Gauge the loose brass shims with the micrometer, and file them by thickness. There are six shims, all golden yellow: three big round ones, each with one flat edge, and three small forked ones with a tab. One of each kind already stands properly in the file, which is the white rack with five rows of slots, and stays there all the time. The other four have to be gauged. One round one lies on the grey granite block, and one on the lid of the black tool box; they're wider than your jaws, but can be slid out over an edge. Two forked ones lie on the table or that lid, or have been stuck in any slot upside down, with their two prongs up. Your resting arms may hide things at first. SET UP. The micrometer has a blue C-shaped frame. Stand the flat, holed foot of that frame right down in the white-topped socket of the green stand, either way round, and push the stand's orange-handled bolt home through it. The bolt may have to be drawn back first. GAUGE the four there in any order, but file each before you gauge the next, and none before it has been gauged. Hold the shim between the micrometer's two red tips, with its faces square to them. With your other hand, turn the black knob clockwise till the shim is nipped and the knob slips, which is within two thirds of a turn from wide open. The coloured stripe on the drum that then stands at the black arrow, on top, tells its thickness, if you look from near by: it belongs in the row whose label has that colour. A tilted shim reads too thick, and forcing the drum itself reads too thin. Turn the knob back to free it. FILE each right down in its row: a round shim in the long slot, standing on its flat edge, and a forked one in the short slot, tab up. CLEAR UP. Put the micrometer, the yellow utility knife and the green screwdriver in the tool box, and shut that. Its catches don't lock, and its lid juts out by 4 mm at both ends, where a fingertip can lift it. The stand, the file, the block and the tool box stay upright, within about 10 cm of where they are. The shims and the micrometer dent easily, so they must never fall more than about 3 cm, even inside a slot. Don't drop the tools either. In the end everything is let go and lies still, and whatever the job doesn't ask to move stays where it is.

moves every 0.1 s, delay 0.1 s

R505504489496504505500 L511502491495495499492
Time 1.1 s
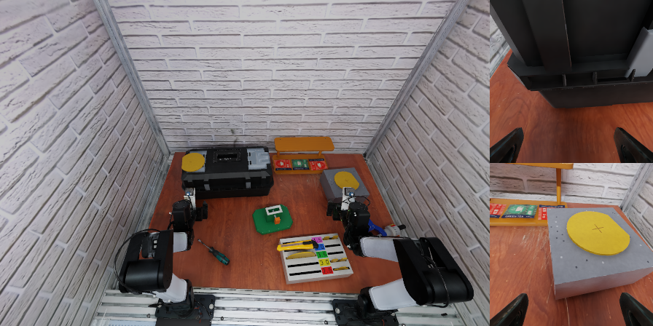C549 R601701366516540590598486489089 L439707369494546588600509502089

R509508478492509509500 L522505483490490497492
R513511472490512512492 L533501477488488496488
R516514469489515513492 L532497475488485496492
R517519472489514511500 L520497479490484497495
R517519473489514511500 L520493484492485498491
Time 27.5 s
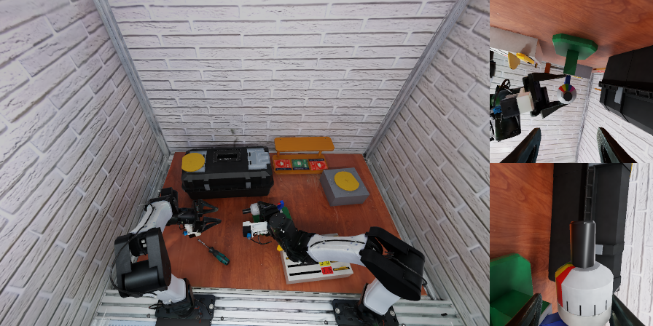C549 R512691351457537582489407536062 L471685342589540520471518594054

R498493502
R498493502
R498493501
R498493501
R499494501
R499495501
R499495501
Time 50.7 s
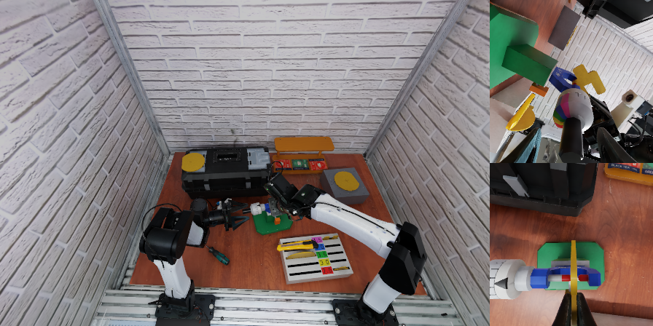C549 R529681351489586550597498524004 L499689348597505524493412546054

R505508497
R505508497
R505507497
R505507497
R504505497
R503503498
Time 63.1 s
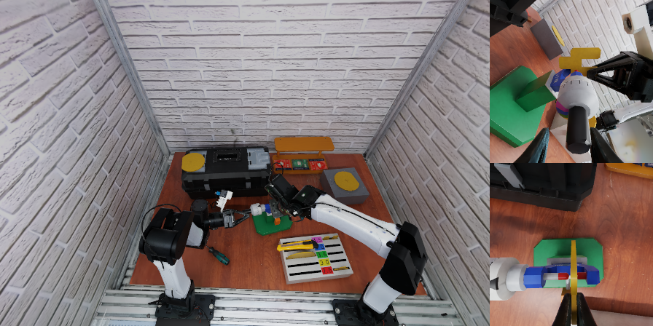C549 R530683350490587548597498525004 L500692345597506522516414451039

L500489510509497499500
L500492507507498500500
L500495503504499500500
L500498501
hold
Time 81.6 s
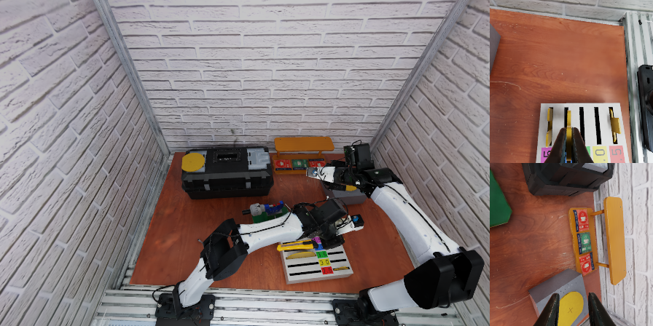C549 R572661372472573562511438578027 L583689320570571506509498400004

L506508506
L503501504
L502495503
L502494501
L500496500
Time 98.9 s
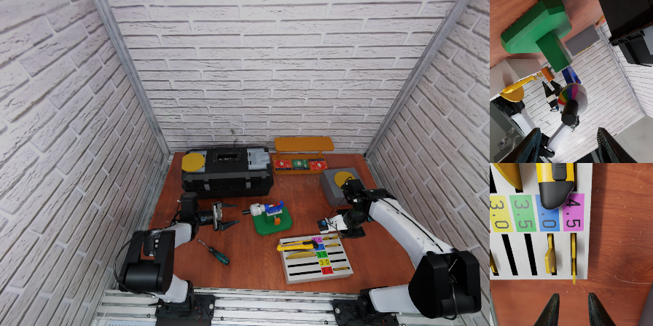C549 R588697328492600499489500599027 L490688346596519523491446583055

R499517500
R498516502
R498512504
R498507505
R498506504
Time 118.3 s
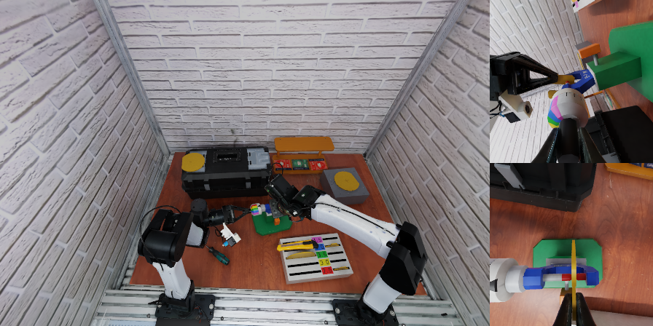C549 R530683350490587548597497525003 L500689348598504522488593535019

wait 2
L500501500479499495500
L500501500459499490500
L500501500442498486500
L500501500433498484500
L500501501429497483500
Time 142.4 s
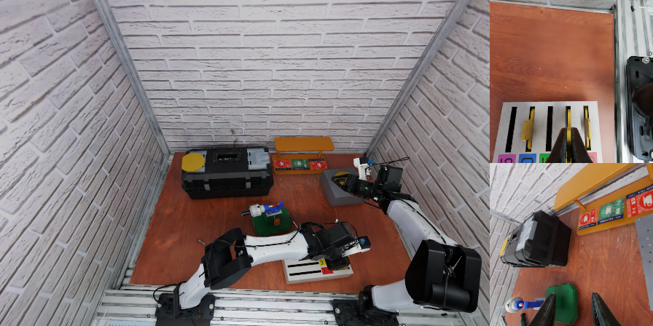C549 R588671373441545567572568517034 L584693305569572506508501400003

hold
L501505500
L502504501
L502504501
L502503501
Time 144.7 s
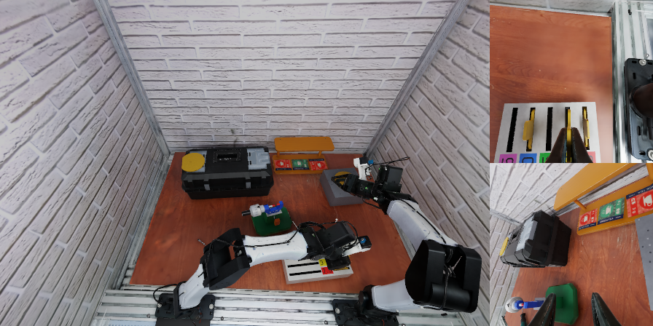C549 R588671373441545567572568517034 L585693305569572506508501400003

L501498503
L501498503
L501498503
L501498503
L501498503
L501498503
L500499502
hold
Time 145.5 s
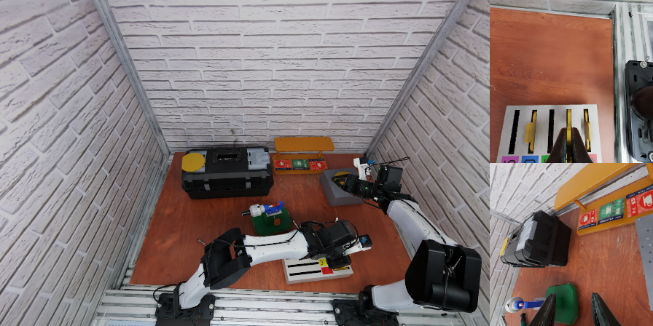C549 R588671373441545567572568517034 L585693306569572506508501400003

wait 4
L499503500
L500505500
L500508500500499501498
L499511500499499502498
L498512499
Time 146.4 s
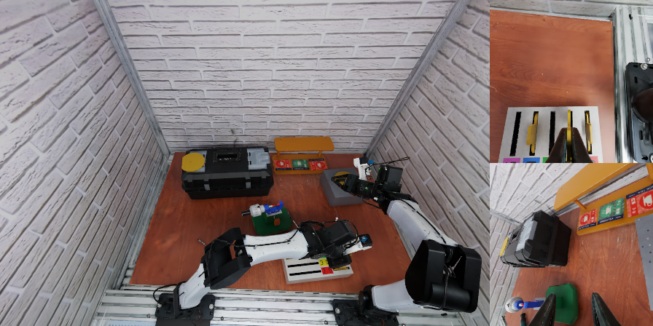C549 R588671373441545567572568517034 L586693307570571507509501400003

L498512499
L498512499
L497512499
L496515499
L495518498
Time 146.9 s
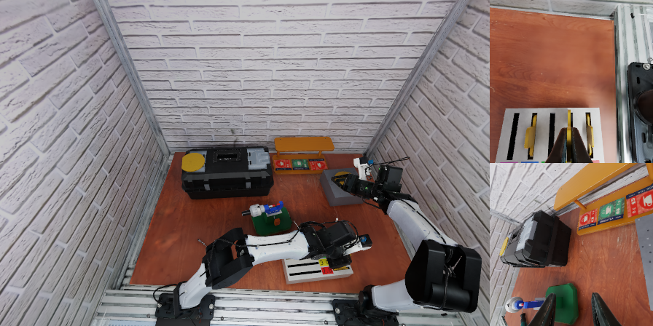C549 R588671373441545567572568517034 L586694307570571507509501400003

L494518498
L494520499
L493523499500500503498
L500500500500500500498
hold
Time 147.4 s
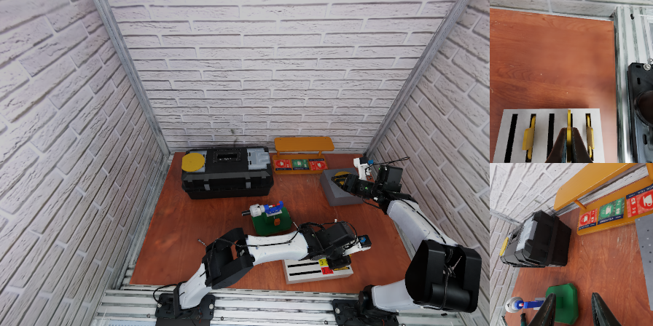C549 R588671373441545567572568517034 L586695307571570507509500400003

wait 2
L498501500
L497501500
L495501499
L494501499
L493502499
L492503499500500502498
L492505499
L492507499
L492510499499500503498
L492513499499500503498
L492516499499500503498
L492519499499500503498
L492521499499500503498
L500500500500500500498
hold
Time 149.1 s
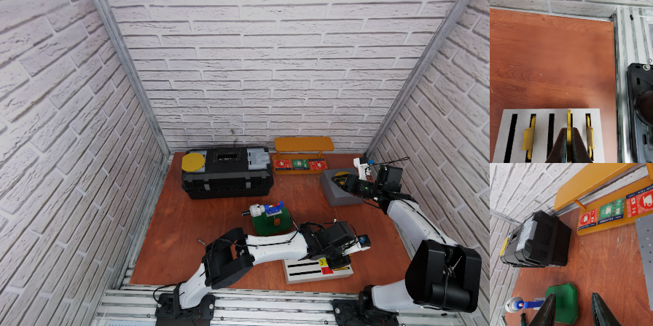C549 R588671373441545567572568517034 L586695307571570506509500400003

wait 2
L499498500
L498496500500500499498
L496494500
L494493499
L492493499
L491493499
L491493499
L491493499
L491493499
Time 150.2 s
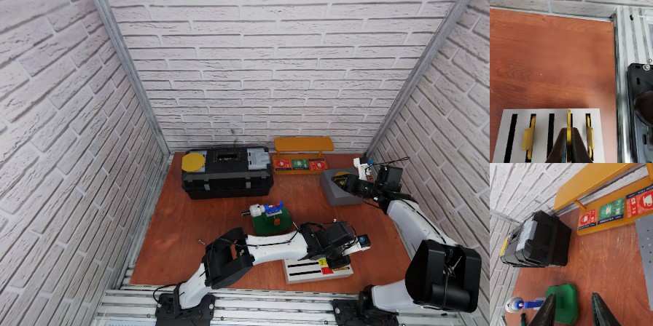C549 R588671373441545567572568517034 L586695307571570506509500400003

L491493499
L493492499
L497488500
L498490500
L499494500
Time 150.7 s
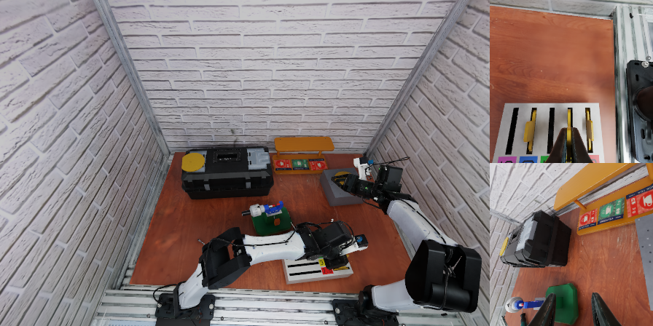C549 R588671373441545567572568517034 L584693307572569506509499400003

hold
L500505497
L500505498
L500505498
L500505498
L500505498
L500505498
L500504498
L500504499
L500504499
L500504500
L501504499
L501503500
L501503500
L501503500
L501503500
L501502500
L501504500
L501505499500500501498
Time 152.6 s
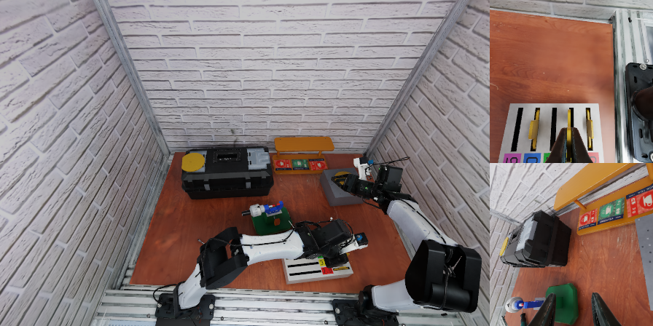C549 R588671373441545567572568517034 L584692307572569507510499400003

L501506498
L500506498500500502498
L500504499
L500503499
hold
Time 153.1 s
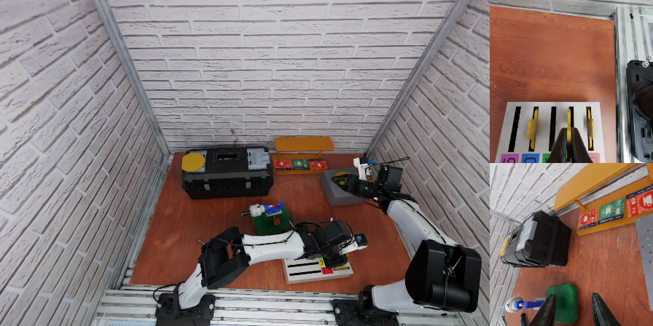C549 R588671373441545567572568517034 L583694307571570506510499400003

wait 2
L501499499
L502498498
L502498498
L503499498500500499498
L503499499
L503500500500500499498
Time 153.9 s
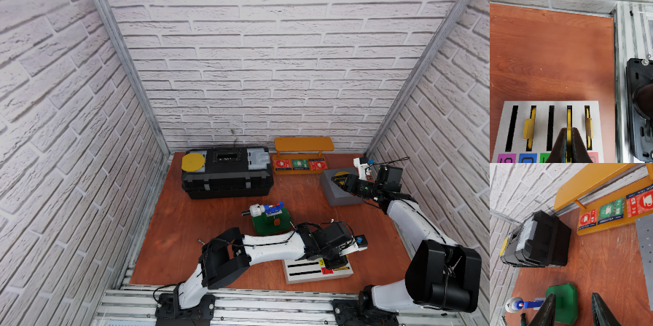C549 R588671373441545567572568517034 L583695306570571506509499400003

L503502500
L503504500500500500498
L503505500
L502507500
L501509500
L501512500
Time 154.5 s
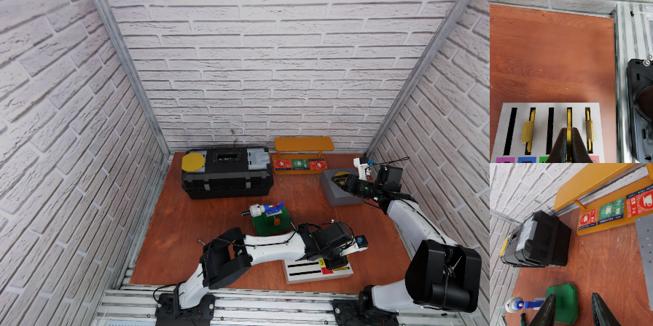C549 R588671373441545567572568517034 L584696306571570506509499400003

L500512500
L500511500500500501498
L499511500
L499510500
L499511500
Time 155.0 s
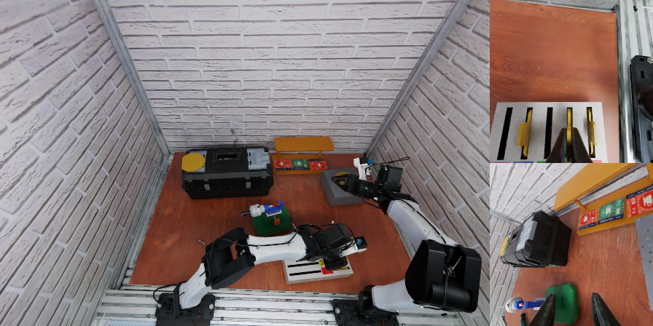C549 R588671373441545567572568517034 L584699306570571506509499400003

L499512500
L499512500
L499513500
L499513500501500500498
L499511500
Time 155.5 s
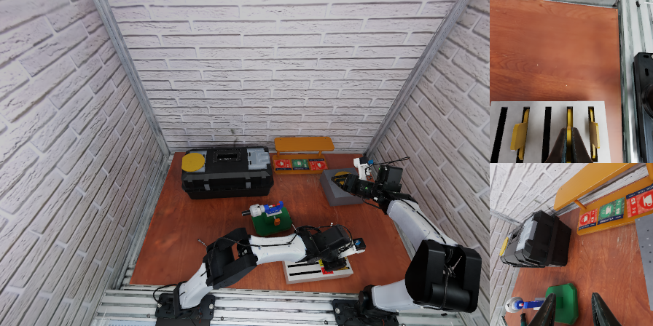C549 R588671373441545567572568517034 L584702306570571506509499400003

L499512500
L499512500
L499511500
L499512500
L499512500
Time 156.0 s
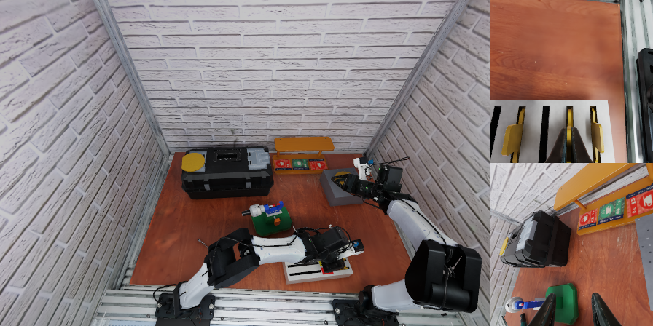C549 R588671373441545567572568517034 L584705306570571506509499400003

L499512500
L499509500
L499506500
L499504500
L499504500
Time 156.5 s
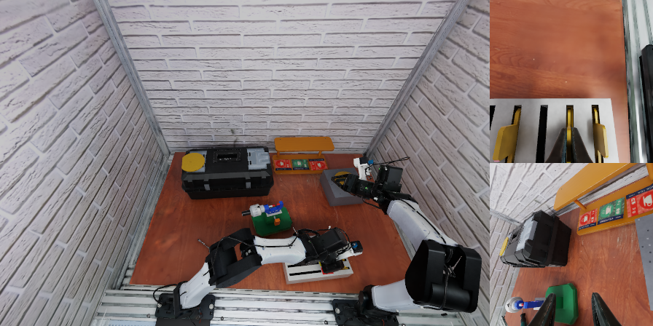C549 R588671373441545567572568517034 L585707306570572506509499400003

L499504500
L499503500
L499502501
L498502501
L498502500
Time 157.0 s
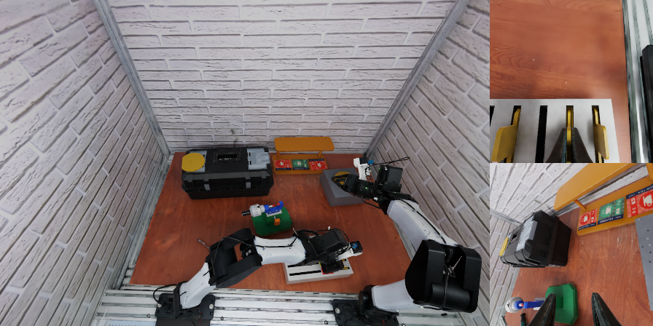C549 R588671373441545567572568517034 L585708306570571506509499400003

L498502500
L498502500
L498502500
L498502499501500501518
L498502499501500501518
L498501499500500501513
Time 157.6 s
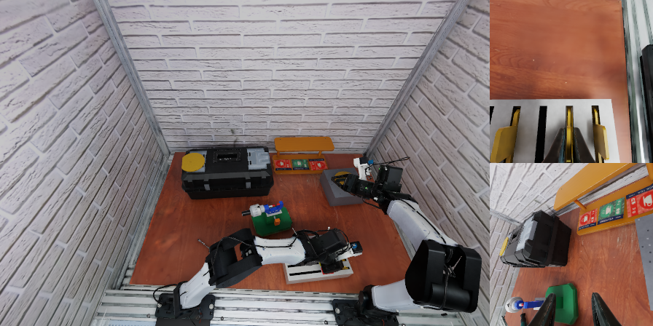C549 R588671373441545567572568517034 L585708305571570506508500400019

L497502502
L497501502
L497501502
L497501502
L497501501
L498501500
L498501500
L498501500
L498501500
L498501500
L498501500
L498501500
L498501500
hold
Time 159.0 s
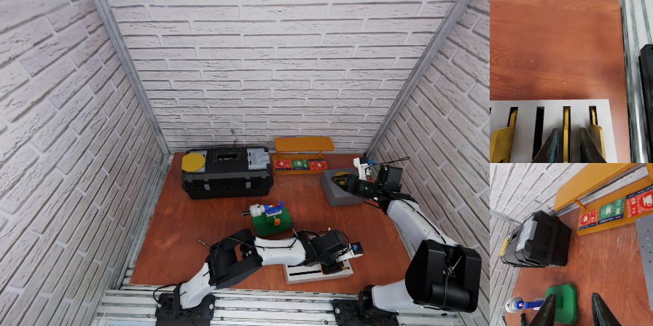C549 R588671373441545567572568517034 L585708305571571506508500400019

hold
R507509505496500493509 L495488500
R515518511492500486509 L490477499
R522525515488499481515 L481471500500500502500
R525529514486499477510 L477466500499502501500
R525529511485498477514 L472464504499503500510
R525527511485498478510 L469463508498504499510
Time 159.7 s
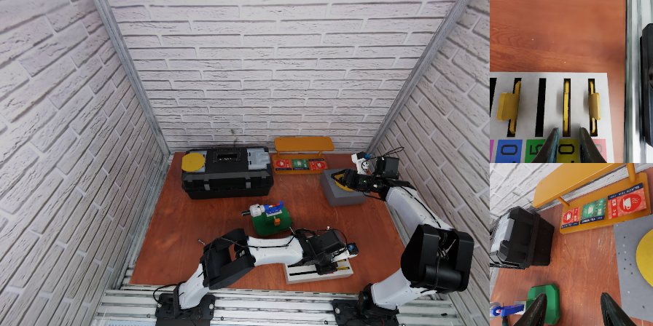C549 R593676380450560562582556512054 L576706305562579506510500400021

R521523509487498481506 L472468507498505499505
R521522510487498482510 L474468508498506498506
R521521511487498482509 L475468508499506497506
R520518512488498483505 L478469507499506495500
R520520512488497483508 L477469510500505494506
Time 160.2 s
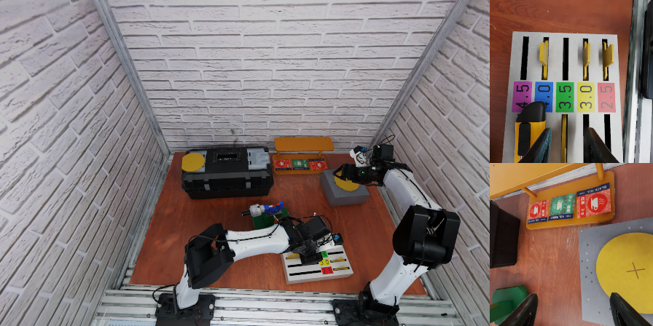C549 R603682390466578553593536507070 L558699311552585504510498401034

R519521512487497482508 L476470511501505494506
R514518509489497485500 L484473508501505494500
R514520509488497485500 L482476511502505494500
R514520508488497485500 L481479512502504494500
R513516508490497487500 L484482511502504493500
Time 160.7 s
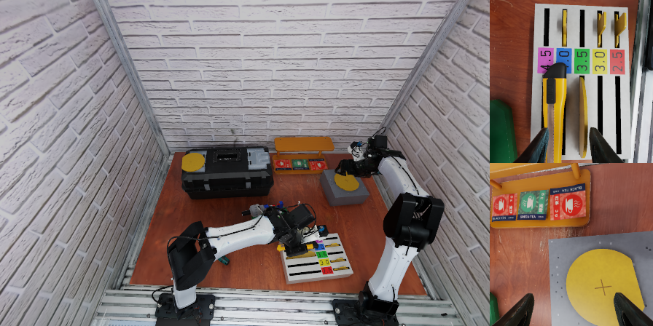C549 R610687397479587545598520507078 L547696315548587503510498401039

R512519507490497487500 L487486510503503493500
R510519505490497488500 L492488507504504492500
R509518508491498488500 L494491506504504493500
R506517506492498491500 L498492505503503492500
R503515503493498494500 L503490504503503492500
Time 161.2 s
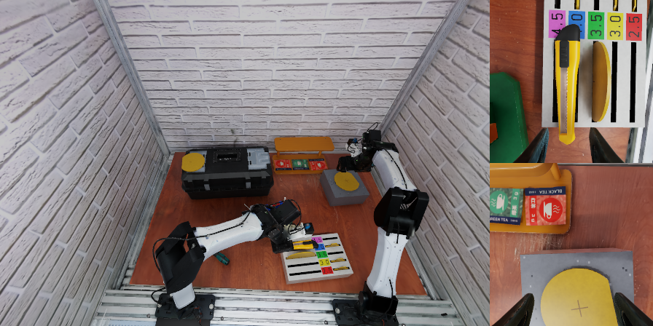C549 R615692405492592539600505508078 L535698318543590504511499401039

R501512501495498496500 L506491503503503491500
R500510501496499496500 L508489503504503491500
R499509501496499497500 L509489504504502491500
R498509504497499497500 L510488505504502490500
R498510504497499498500 L510488506504501490500
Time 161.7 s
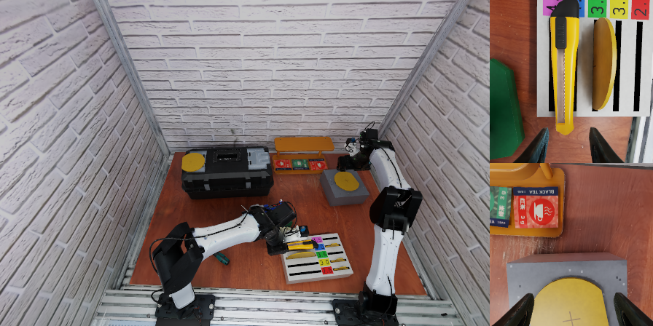C549 R617693407495592539600502509078 L531701316540592502510498401039

R497511501496499498500 L511487507504501490500
R497510499496499498500 L514485508505502489500
R497508497496499499500 L516483509505502489500
R496507496496499499500 L516483508505502489500
R496507496497499499500 L516483509505502489500
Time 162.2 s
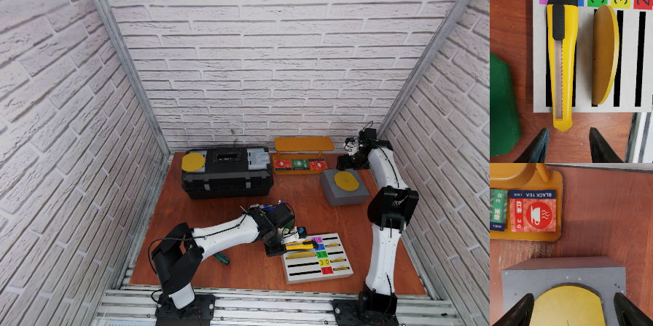C549 R617694409496592539600501509078 L530702316539592501510497401039

R496508496497499499500 L516483509505501489500
R496508496497499499500 L515485508504501489500
R498508496497499500500 L513488505503501491500
R499507496 L510494502501501494500
R500507497 L507497501500501497500
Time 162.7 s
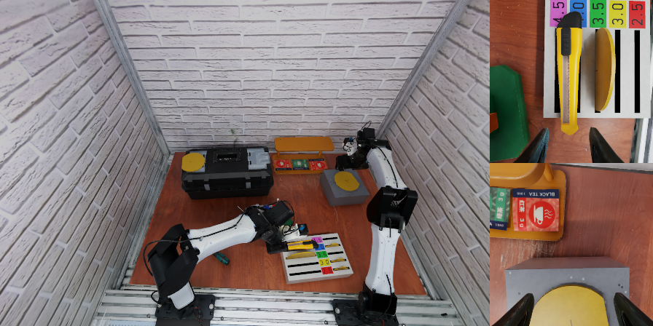C549 R616695408496593537599500510078 L533698318547588505510501400039

R501504498 L504499500
R501502499 L502500500
hold
hold
R501498501
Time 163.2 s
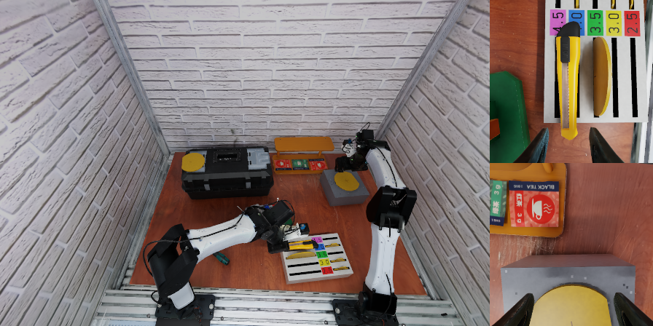C549 R616696407496593535599501510078 L534697318548587505509500400039

R501498501
R501498501
R500501501 L505508501
R500505500 L509515502
R499508500 L514521502
R499505502 L515523502500501500500
R499495504504500499500 L512517502
R500495502505500500500 L511514501
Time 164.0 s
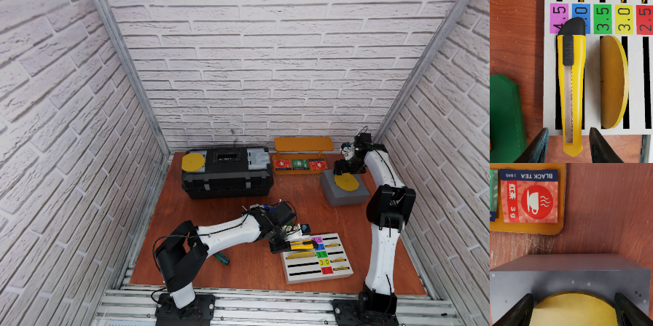C549 R615701407495594534599501510078 L537703319547588504509500400039

R500496502506500500500 L511513499
R499497502506500500500 L510515498
R499498502506500500500 L509515497
R500498502504500500500 L506511497
R500501502505501500500 L504508497
